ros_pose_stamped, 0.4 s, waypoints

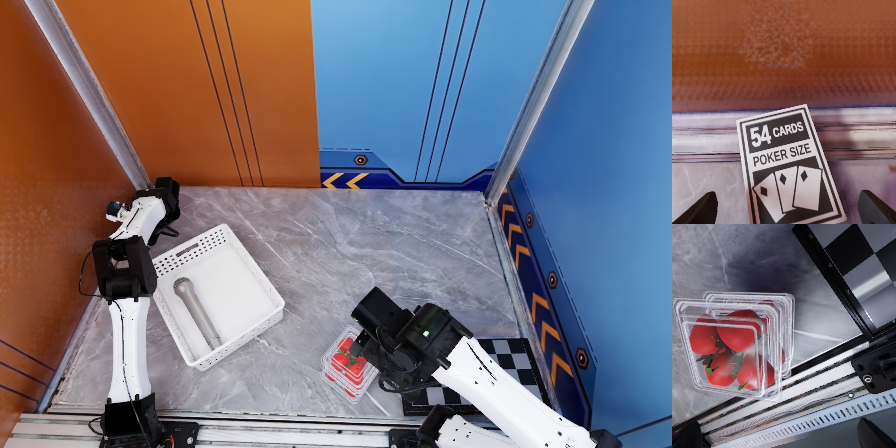R 107 -180 189, 14 16 -98, -56 -80 -21, 93. L 513 515 48, 1 77 -64, 100 -1 0, 84. Camera -141 -108 920, 64 3 -77, 3 -100 -1
right_pose: {position: {x: 0.1071, y: -0.1797, z: 0.1891}, orientation: {x: -0.948, y: 0.301, z: -0.042, w: 0.098}}
right_gripper: {position: 0.0932}
left_pose: {position: {x: 0.5135, y: 0.5150, z: 0.0483}, orientation: {x: -0.643, y: -0.638, z: -0.301, w: 0.298}}
left_gripper: {position: 0.0839}

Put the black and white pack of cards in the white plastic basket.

right_pose: {position: {x: 0.1070, y: -0.1797, z: 0.1892}, orientation: {x: -0.948, y: 0.300, z: -0.042, w: 0.098}}
right_gripper: {position: 0.0938}
left_pose: {position: {x: 0.5145, y: 0.5263, z: 0.0262}, orientation: {x: -0.643, y: -0.640, z: -0.299, w: 0.295}}
left_gripper: {position: 0.0836}
